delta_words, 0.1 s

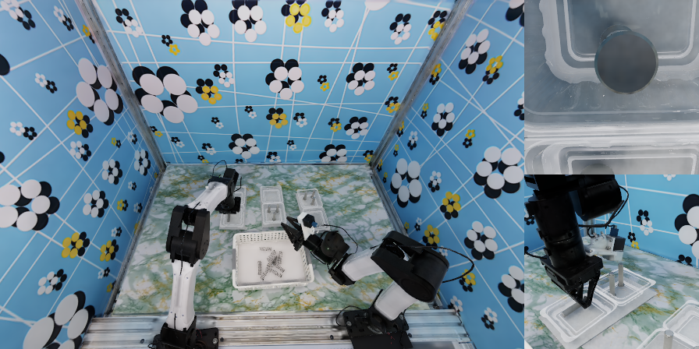R 97 713 395, -74 0 67, 67 3 74, 30. L -134 846 521, 0 99 16, 100 0 -3, 27. Camera 878, 1 75 66, 100 -1 0

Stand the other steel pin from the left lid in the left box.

R right 0 open 1 L left 6 down 8 near 6 tipnear 1 ccw 1 close 1
